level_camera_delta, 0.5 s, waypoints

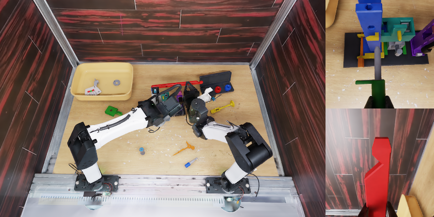R 114 763 557, -12 0 99, 2 100 0, 20. L -32 799 433, -5 79 61, 100 -1 9, 14. Camera 981, -1 87 49, 100 1 0

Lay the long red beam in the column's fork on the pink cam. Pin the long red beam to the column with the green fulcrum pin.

R500500500500500500480 L494508516504498503486
